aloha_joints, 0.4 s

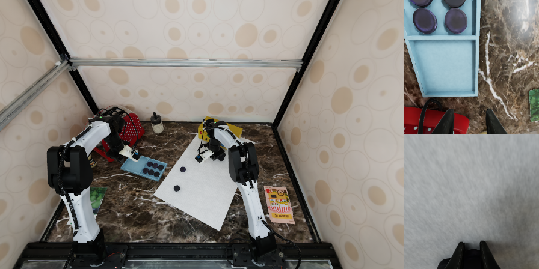R joints 19 143 123 -69 0 -109, 459 -150 18, 1 2 -100, 80 60 2, 20. L joints 1 119 100 -72 0 109, 393 304 95, -2 0 -100, -95 32 2, 36. Camera -115 -70 845, 67 -2 -74, -1 -100 2
[0.012, 2.071, 1.738, -1.255, 0.006, 1.900, 0.38, 0.328, 2.498, 2.142, -1.200, -0.009, -1.898, 0.21]

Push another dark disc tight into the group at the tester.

[0.012, 2.071, 1.738, -1.255, 0.006, 1.900, 0.38, 0.328, 2.502, 2.158, -1.232, 0.002, -1.880, 0.21]
